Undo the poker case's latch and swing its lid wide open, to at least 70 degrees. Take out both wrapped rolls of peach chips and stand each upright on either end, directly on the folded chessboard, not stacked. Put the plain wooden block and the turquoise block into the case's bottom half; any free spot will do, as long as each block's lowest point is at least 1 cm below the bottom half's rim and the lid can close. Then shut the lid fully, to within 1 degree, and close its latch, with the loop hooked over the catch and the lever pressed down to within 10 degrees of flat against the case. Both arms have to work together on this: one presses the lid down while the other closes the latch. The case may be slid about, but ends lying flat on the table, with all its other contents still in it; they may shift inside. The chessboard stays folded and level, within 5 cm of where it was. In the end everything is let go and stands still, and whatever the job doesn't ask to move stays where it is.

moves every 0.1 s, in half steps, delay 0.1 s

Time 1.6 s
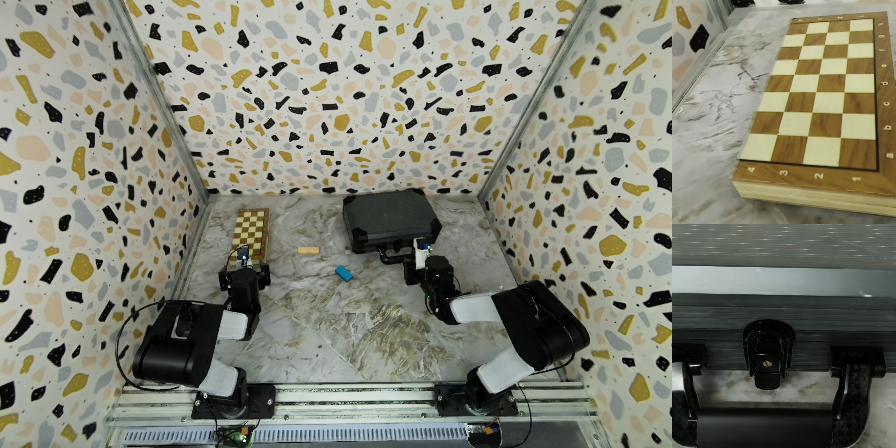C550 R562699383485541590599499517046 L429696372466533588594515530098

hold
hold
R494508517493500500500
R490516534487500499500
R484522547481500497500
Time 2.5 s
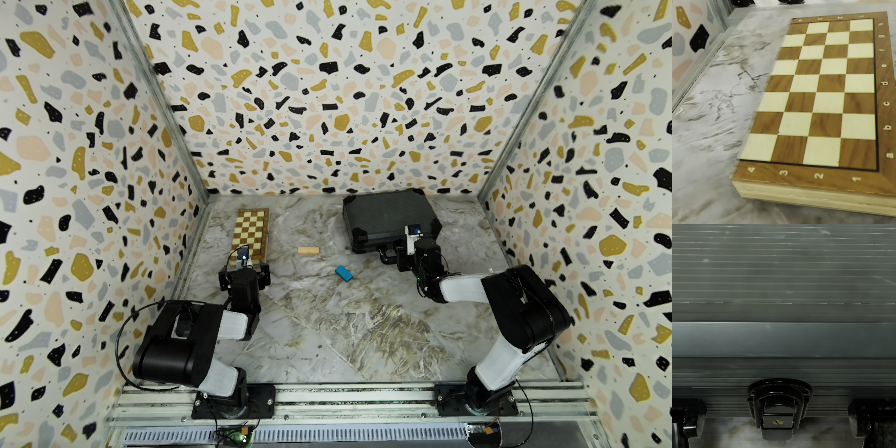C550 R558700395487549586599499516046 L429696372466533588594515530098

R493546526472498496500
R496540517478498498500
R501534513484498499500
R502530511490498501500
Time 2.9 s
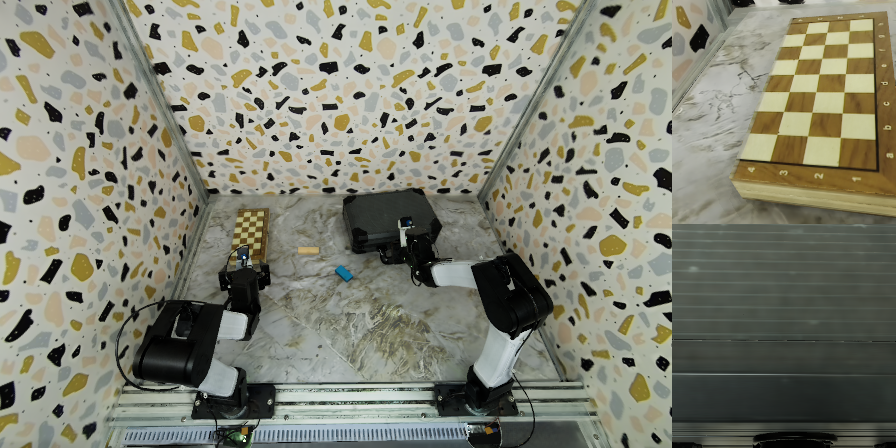C550 R555704401488558581599498516046 L429696372466533588594515530098

R503528514493498500500
R501522517
R499518521
R500510514
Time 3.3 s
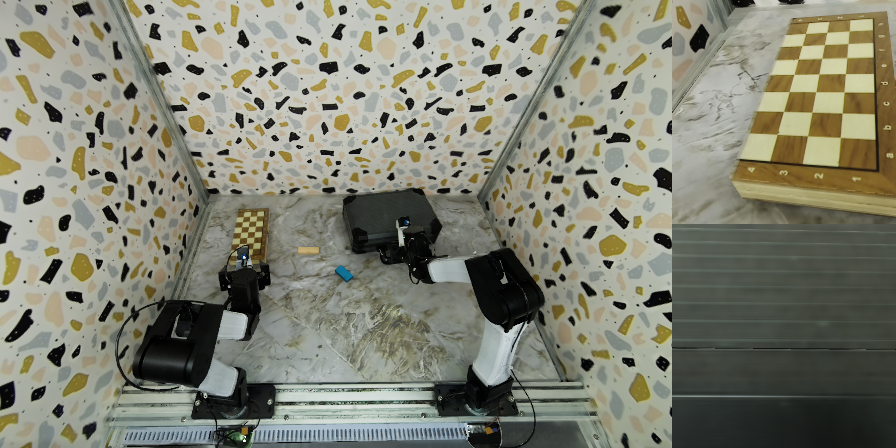C550 R555708403488560579599498516046 L429696372466533588594515530098

R502506511
R502506511
R502506511
R502506511501498503492
R502506511501498503492
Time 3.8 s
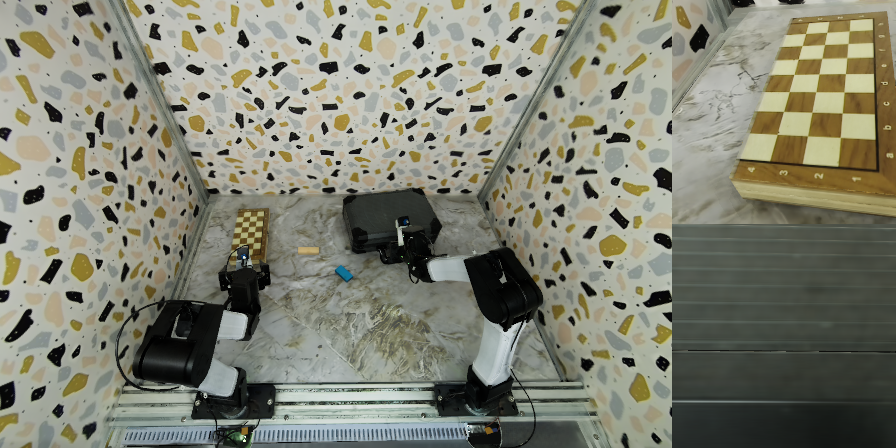C550 R555708403488561578599498516045 L429696372466533588594515530098

R503506509501498503484
R502504508501498503484
R498504506501498503484
R492500505501496503484
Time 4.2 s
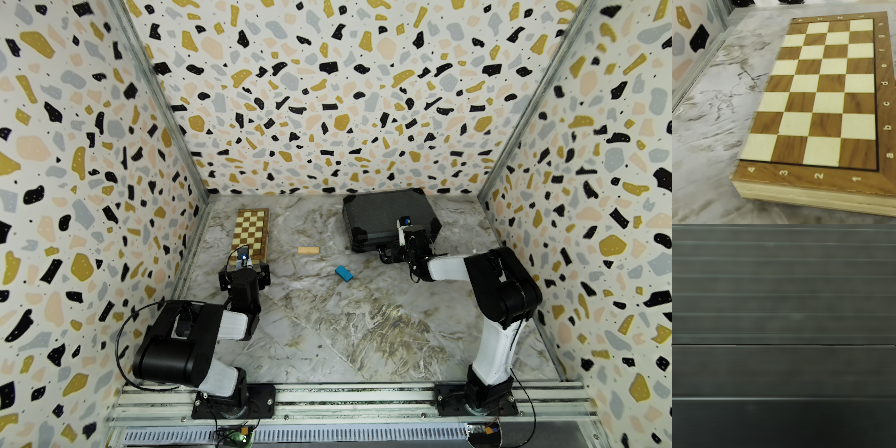C550 R557709404489562578599498515026 L429696372466533588594515530098

R492500505501496503484
R492500505501496503492
R492500505501496503492
R492500505501496503492
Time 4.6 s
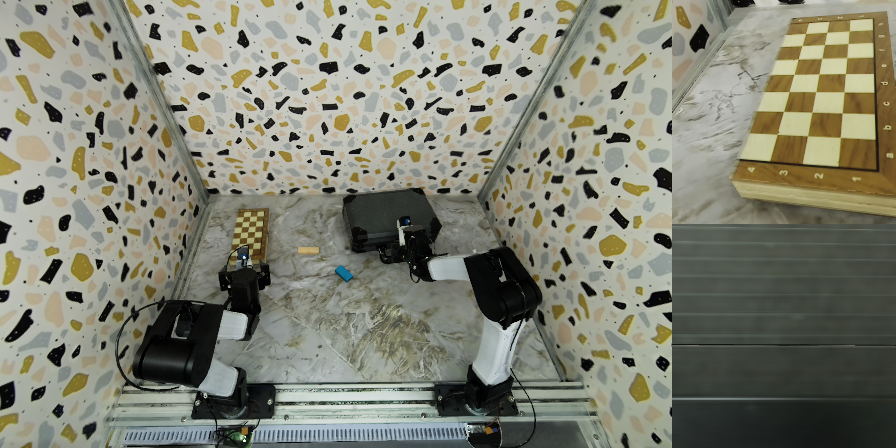C550 R556709404489562578599498515026 L429696372466533588594515530098

R492500505
R492500505
R492500505
R492498505
R492500505
R492500505
R492500505
R492500505
R492500505
R492500505
R492500505
R492500505
R497498498496496502490
R500496493490496501490
R502494489482496498490
R501492487476496496490
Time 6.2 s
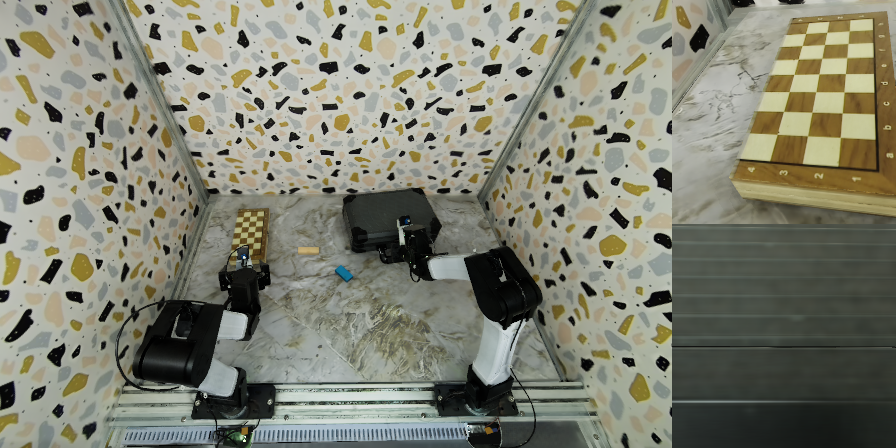C550 R556709404489563577599499515026 L429696372466533588594515530098

R501486484479496499490
R502482482484496499490
R504484479490496501490
R505486474493496500490
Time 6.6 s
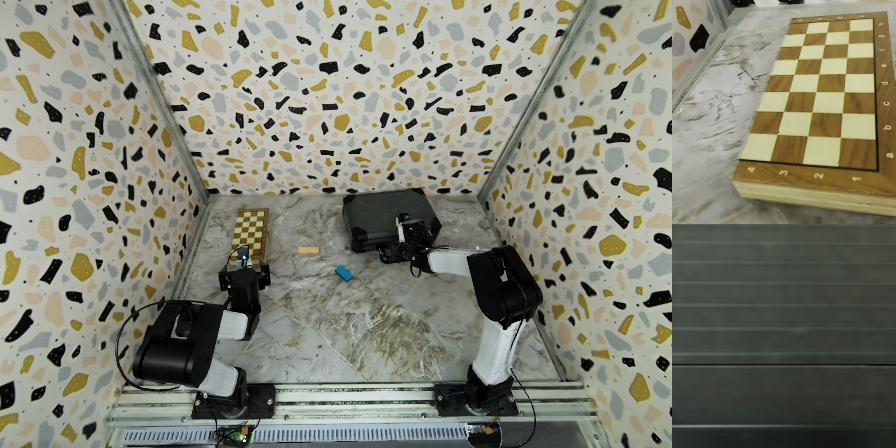C550 R557709404490570571599498515026 L429696372466533588594515530098

R511486462496496500490
R515486450497494501490
R520488439497494501490
R522498433493494500490
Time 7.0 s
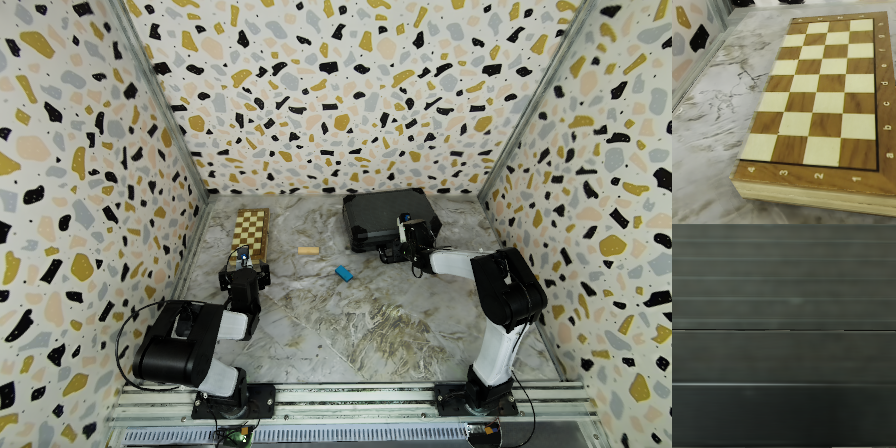C550 R557706402489568572599499516025 L429696372466533588594515530098

R522512429488494497490
R520512432486494496490
R515504448489496495490
R512500460491496496490
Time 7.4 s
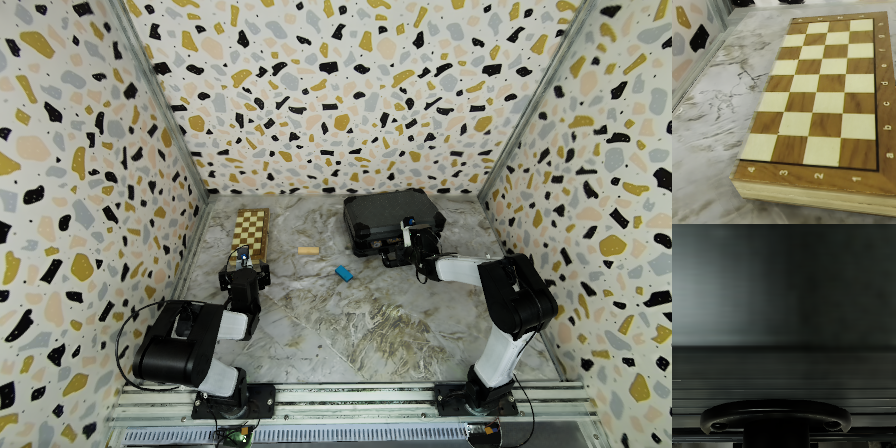C550 R559706398487567573598500517025 L429696372466533588594515530098

R511498464497498498490
R511494462503498499490
R512492460522498502490
R513490458539498506490
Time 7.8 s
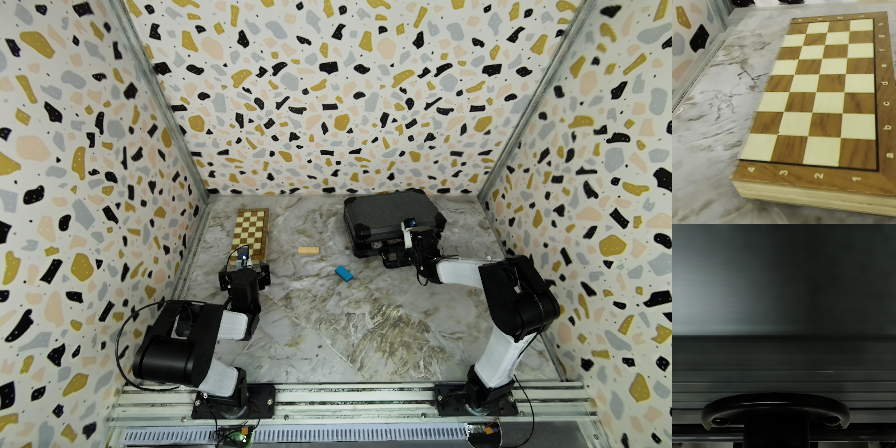C550 R559706397487565575598500518025 L429696372466533588594515530098

R511490462549498508490
R509488468556500510490
R508488477551500509490
R505490484549502508490
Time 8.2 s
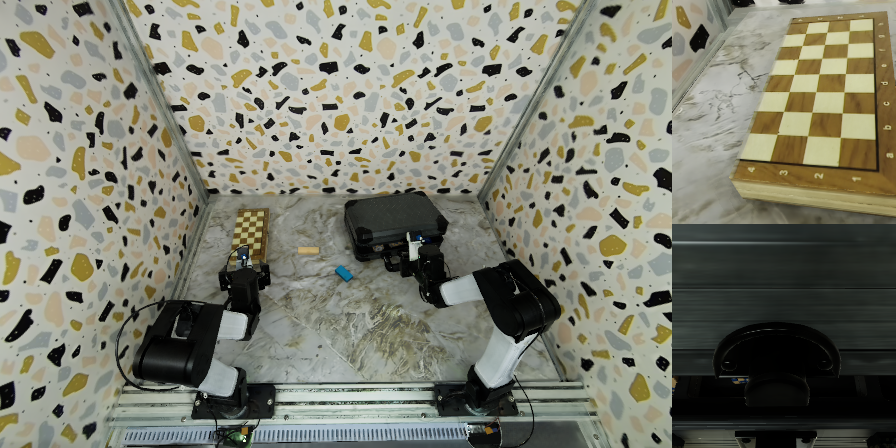C550 R560707393483545588598500519025 L429696372466533588594515530098

R505486489534502506490
R504482491522502502490
R504478491513502501490
R504480491509502501490
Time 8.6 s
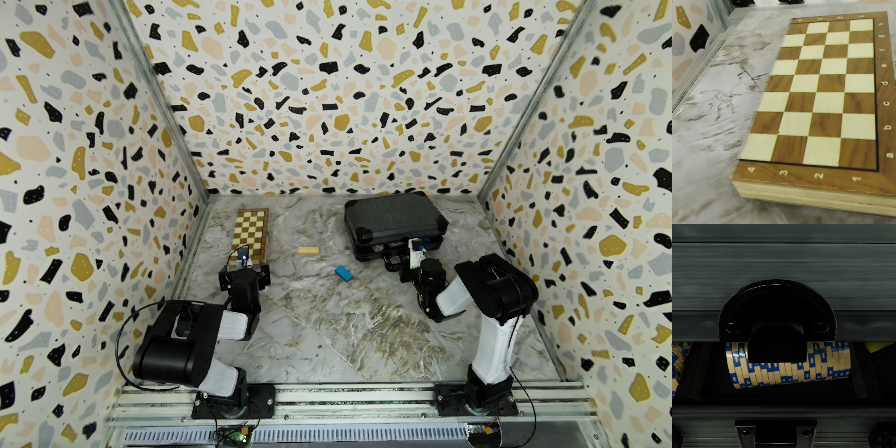C550 R561708392482532593598501519025 L429696372466533588594515530098

R503482492507502500490
R503484492507502500490
R504486493
R504490493
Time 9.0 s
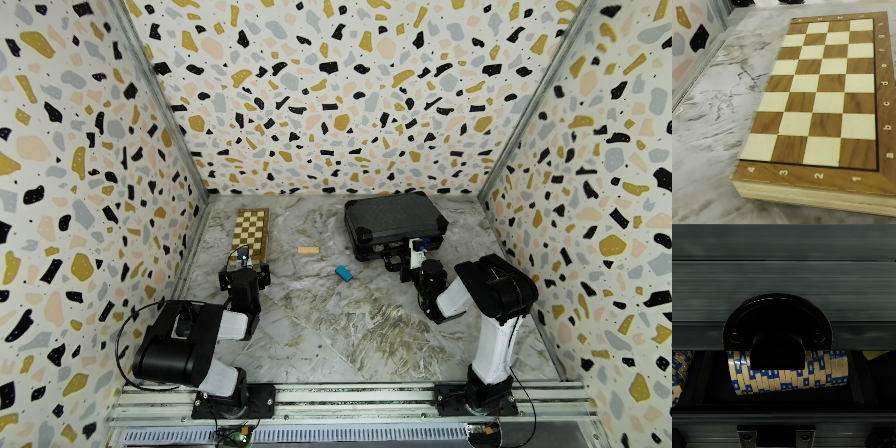C550 R561707392482530594598501519025 L429696372466533588594515530098

R503492495
R503492495
R504492498
R503492499
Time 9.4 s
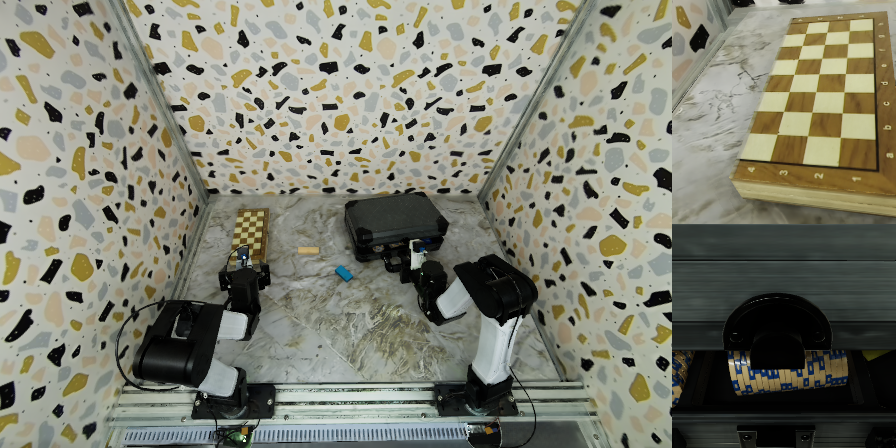C550 R561707391482529594598501519025 L429696372466533588594515530098

R502492501
R503492502
R502492504
R502492504
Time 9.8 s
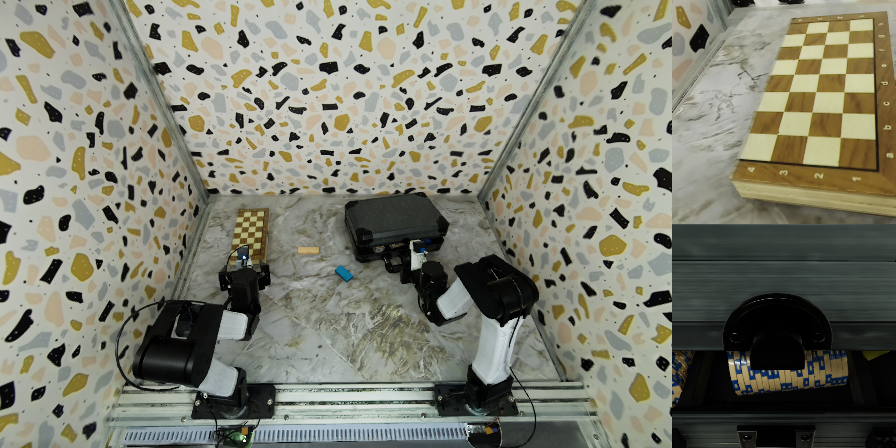C550 R561707390482530594598501518025 L429696372466533588594515530098

R502492504
R501492503
R501494503
R501494503503500499521
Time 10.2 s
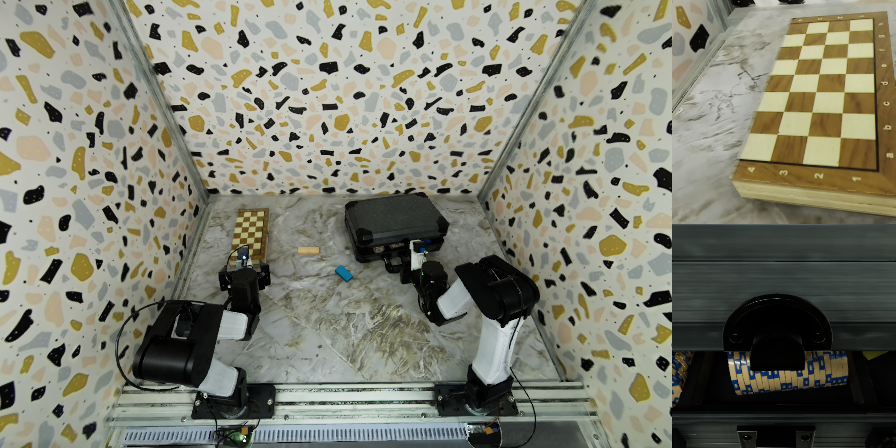C550 R561707390482530594598501518025 L429696372466533588594515530098

R502494504503500499521
R501496503502500501515
R494516498494496501500
R493530496490496501500
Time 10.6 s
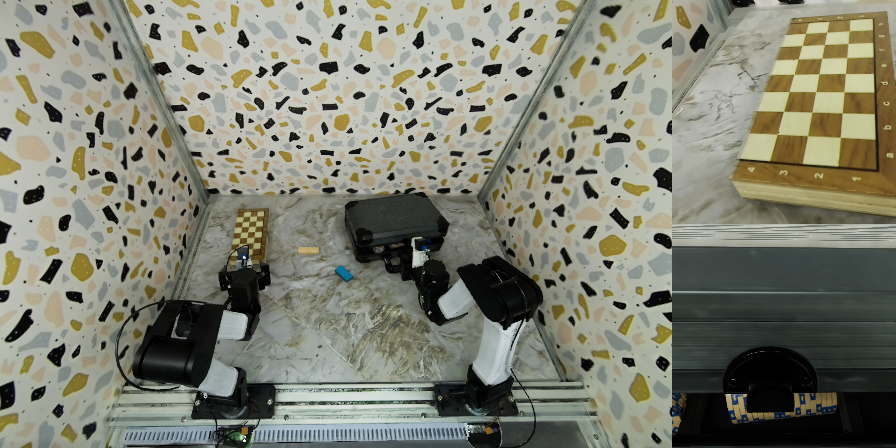C550 R561702391483524596599499517045 L429696372466533588594515530098

R493530496490496501500
R499524473481496497500
R505516448470498495500
R509506432466498494500
R507494431469498497500
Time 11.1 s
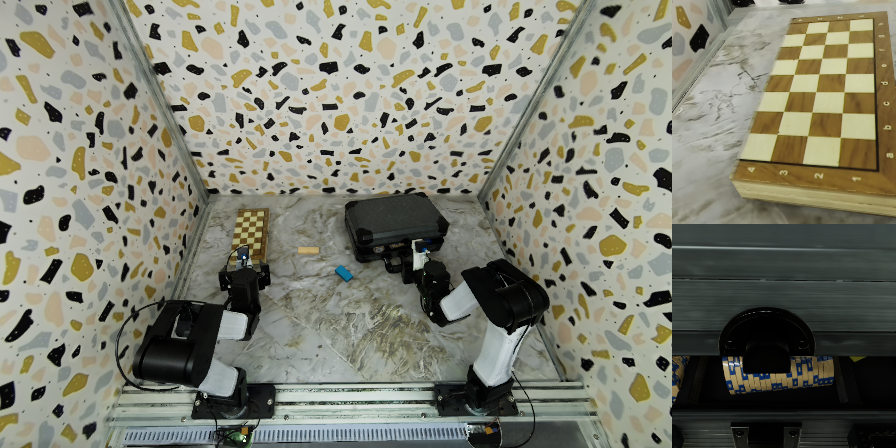C550 R562703387484531594598498517045 L429696372466533588594515530098

R504512450473498497500
R504536464473500497500
R502544478478500498500
R499532483484500499500
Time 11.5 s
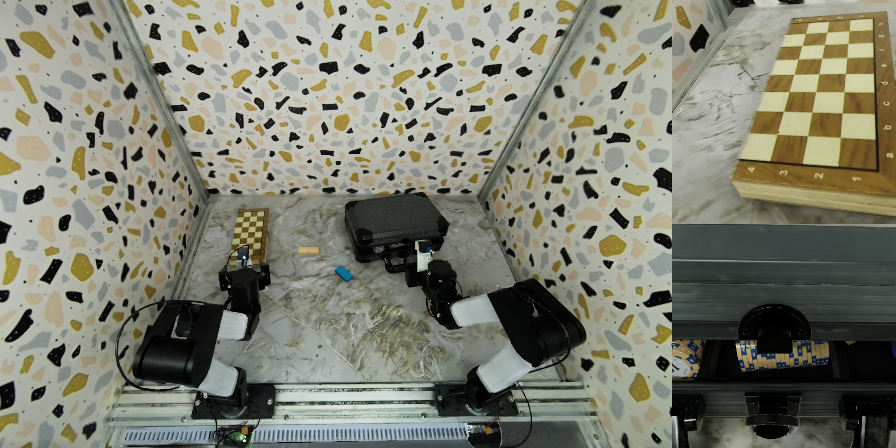C550 R563700382484538591598499518045 L429696372466533588594515530098

R499520487490500501500
R498514489492500502500
R498510492
R499504494
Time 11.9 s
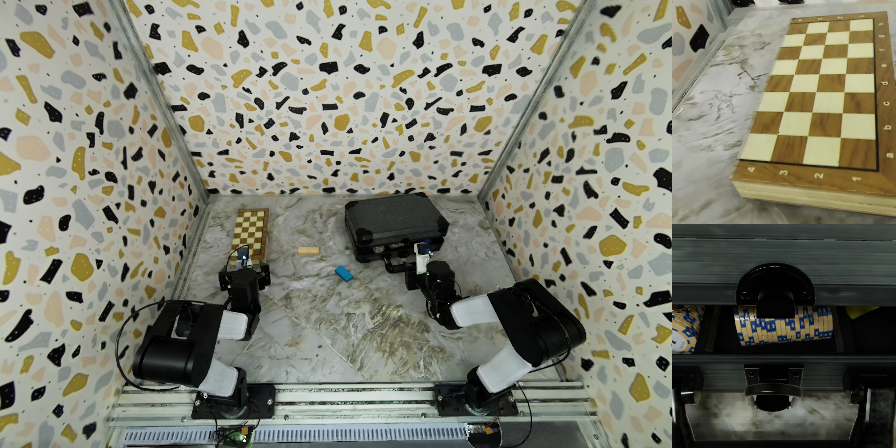C550 R563703381484543589598499518045 L429696372466533588594515530098

hold
R498496499
R499494502
R499494502
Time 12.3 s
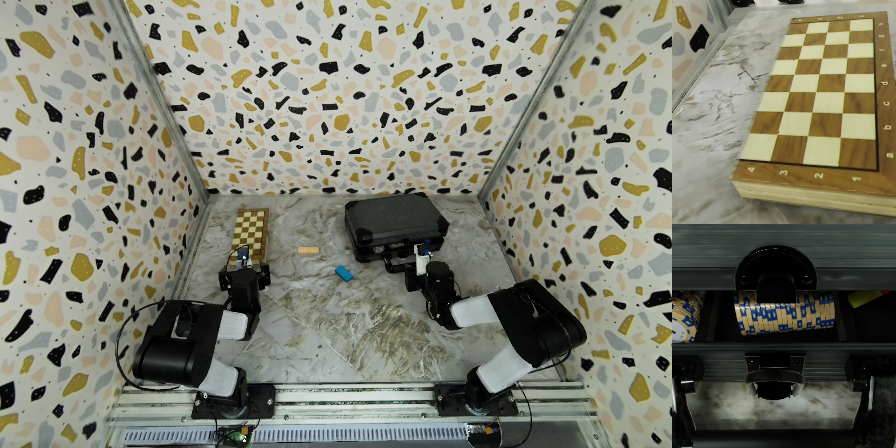C550 R563704380484544588598500518045 L429696372466533588594515530098

R499496502
R499496502
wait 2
R495494523504498500500
R491488544509498501500
R488484566511498502500
R485482578513496501500
R487482579512496500500
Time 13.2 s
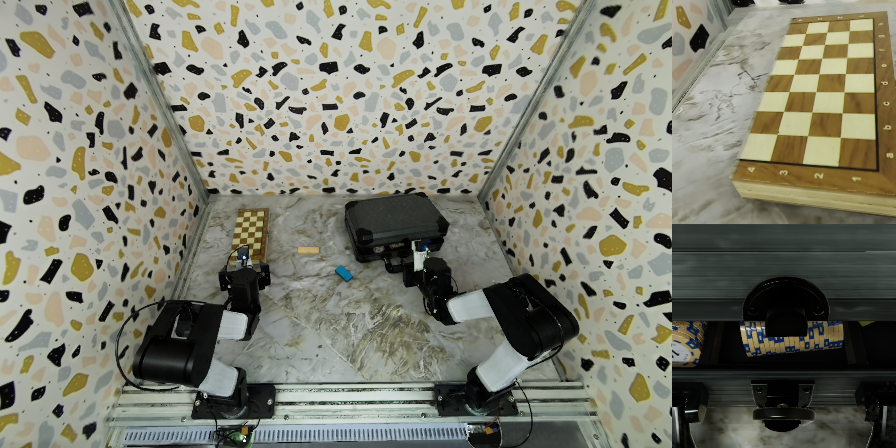C550 R561703385483542589598501518045 L429696372466533588594515530098

R488486578510498499500
R487484575512498500500
R489480572512498500500
R495464556516498501500
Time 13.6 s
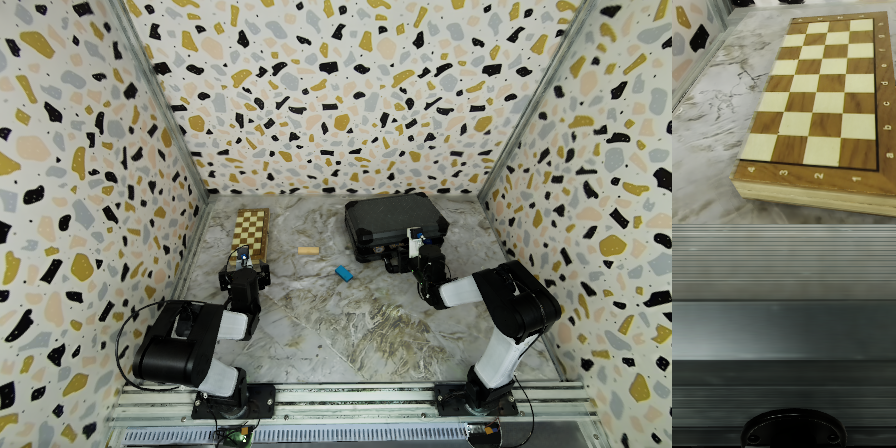C550 R558700396482537591598501519045 L429696372466533588594515530098

R497446546521500501500
R494406553529500502500
R493368567537500505500
R488338585537500505500
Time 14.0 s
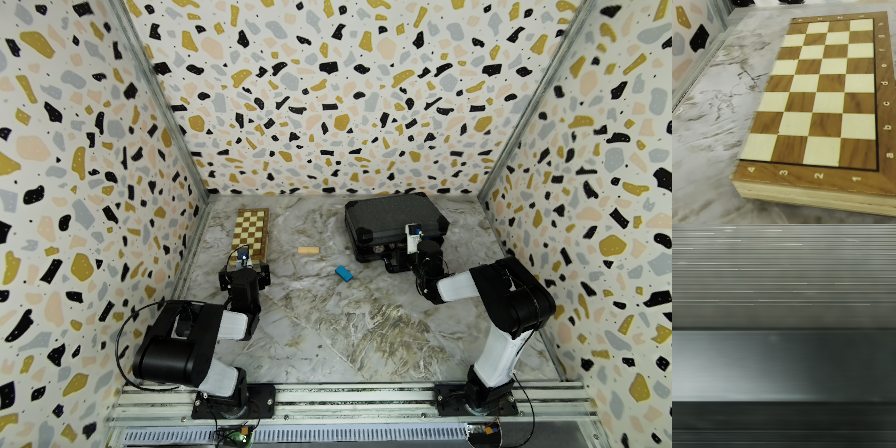C550 R558699399482537591598501519045 L429696372466533588594515530098

R487318594534500506500
R486320598528500504500
R487340597521500501500
R489380591512498500500
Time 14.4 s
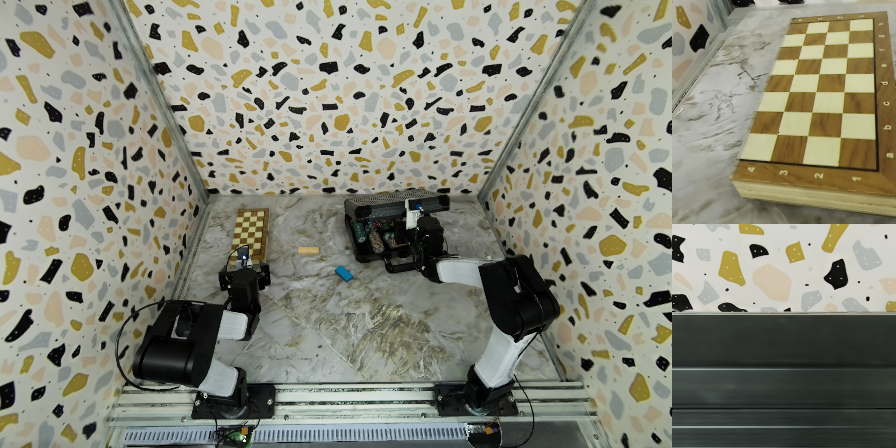C550 R554678413481526595598501519045 L429696372466533588594515530098

R491408587506498499500
R493446581
R493472577
R495490563496500495500
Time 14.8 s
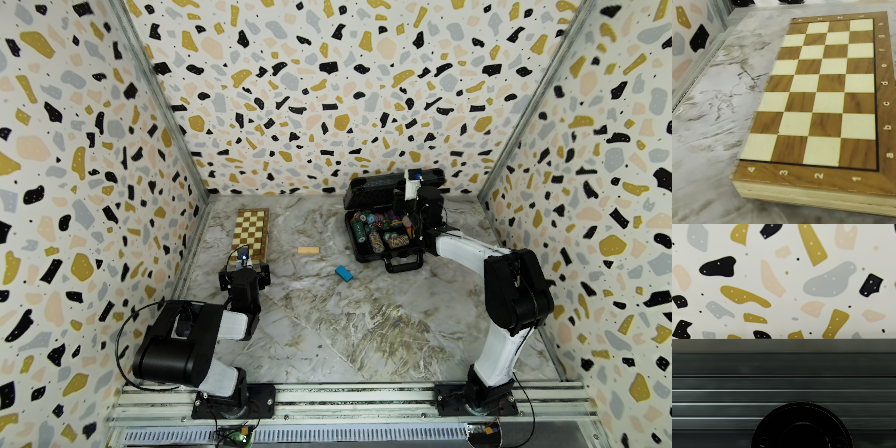C550 R552660425480520596598502520045 L429696372466533588594515530098

R495498559496500495500
R498502551496500495500
R500504548496500495500
R499506545496500495500
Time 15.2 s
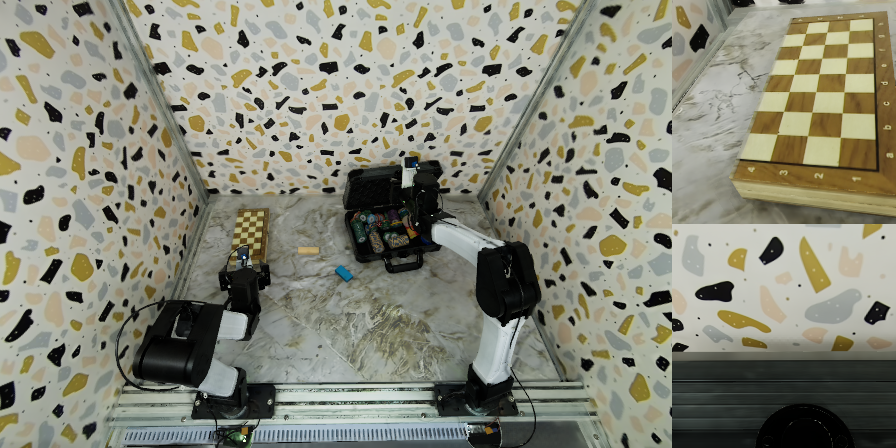C550 R550657433480520596598502520045 L429696372466533588594515530098

R499508545496500495500
R503512535
R505516525
R515528488488498492500
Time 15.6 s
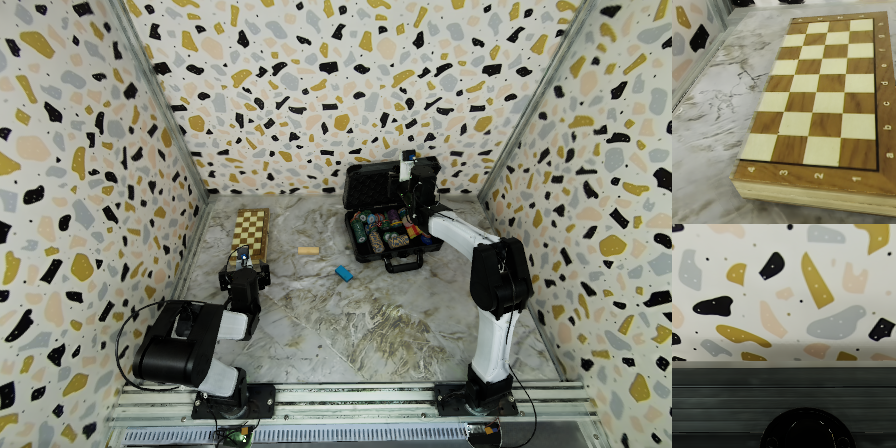C550 R549655437481520596598502520045 L429696372466533588594515530098

R521536456478498490500
R525548435470486476508
R527542425470472466508
R522534436473454454500
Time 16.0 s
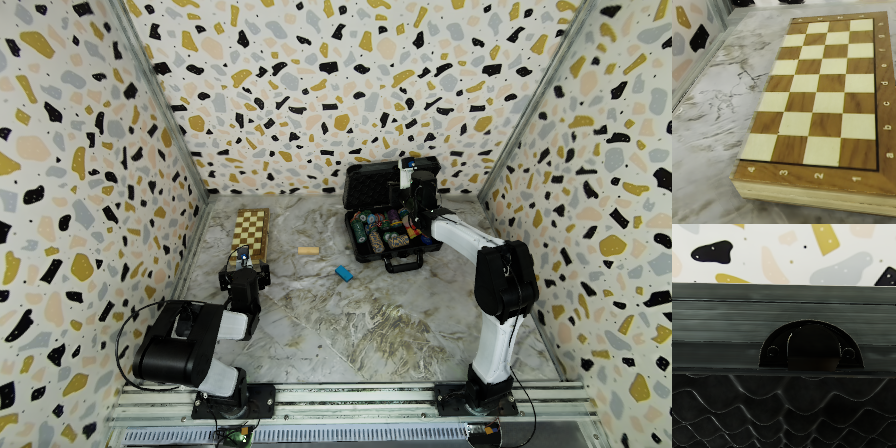C550 R550662431479532592597499523050 L429696372466533588594515530098

R521550442470440443500
R512568448469428434500
R504570450468420432500
R500566452471414431500
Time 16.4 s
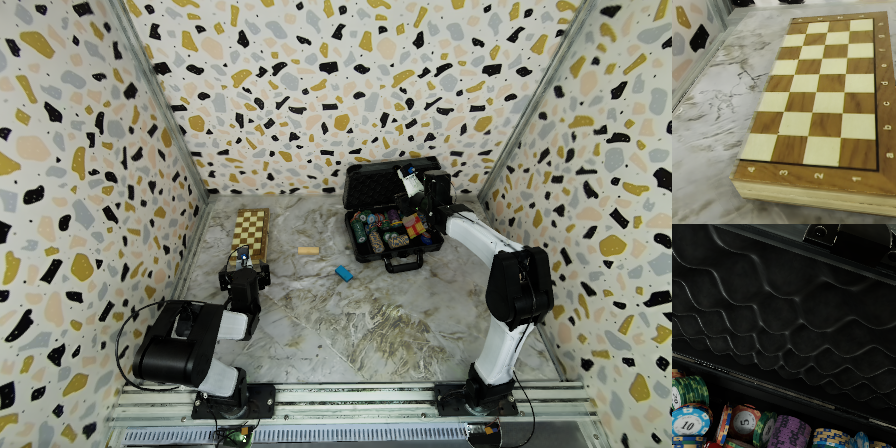C550 R554667423468551580586480547052 L429696372466533588594515530098

R500584452466412431500
R504606446461414427500
R510616437457414427500
R516612432456414428500
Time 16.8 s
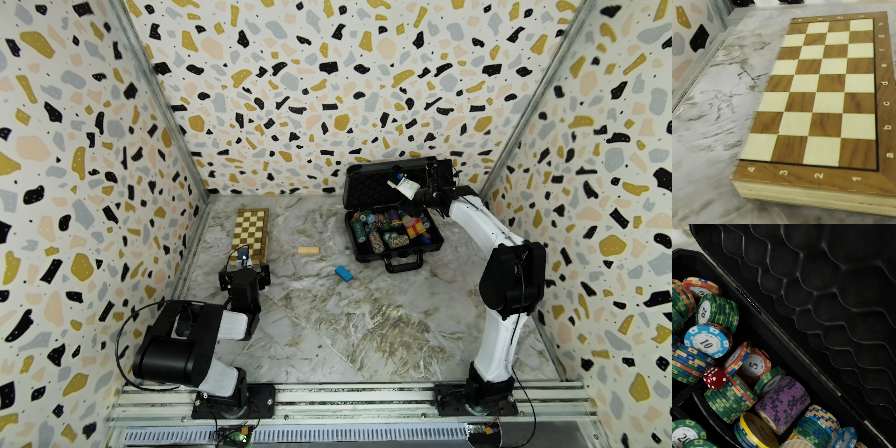C550 R554671420462570560551462577052 L429696372466533588594515530098

R517604430456414428500
R521598428457416430500
R526598426457418427500
R522586429459430438500
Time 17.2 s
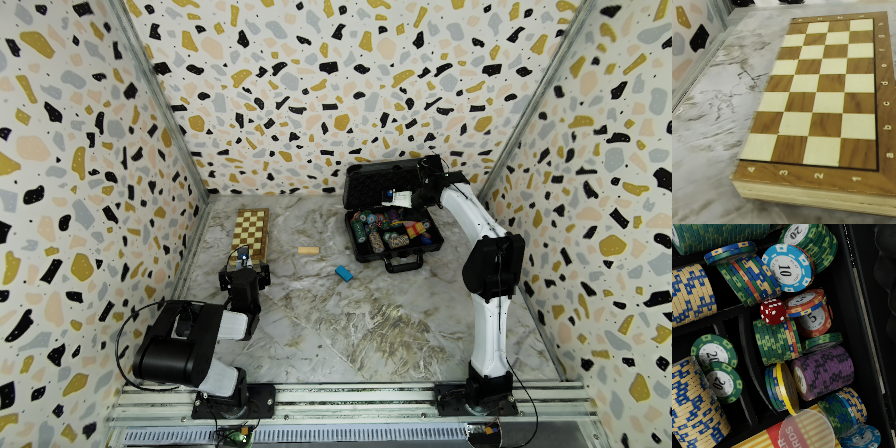C550 R556681415470588536506464593052 L429696372466533588594515530098

R524574434463444447500
R524556444470464466500
R524542459476478478500
R520532470483488486500
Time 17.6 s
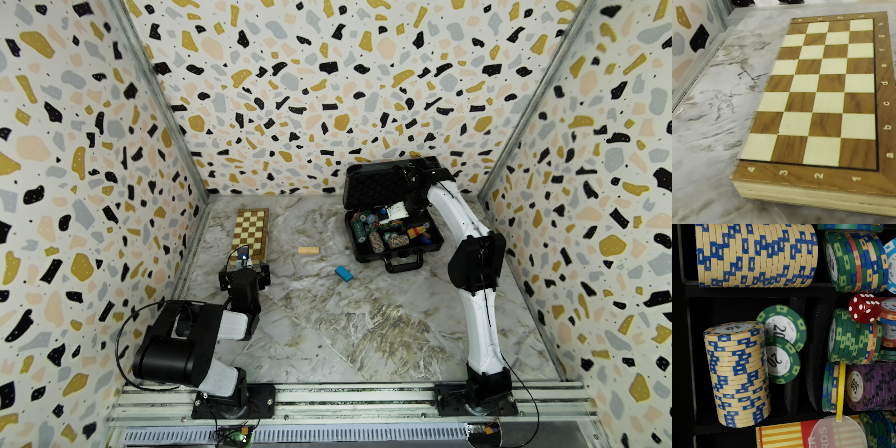C550 R556688410484596521476476594052 L429696372466533588594515530098

R514528478485492490500
R512528482485494493500
R509528482487496494500
R507526485488498497500
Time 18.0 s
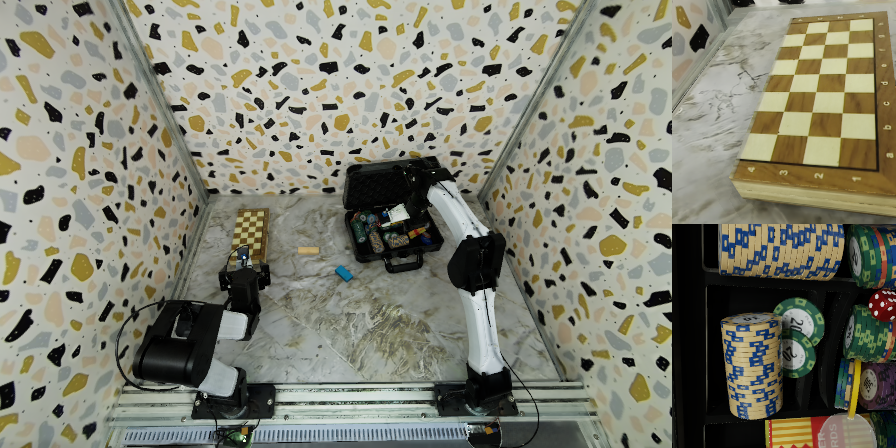C550 R558689408486597518472478593052 L429696372466533588594515530098

R507520490491498496500
R505514492492500497500
R502506497
R500494500
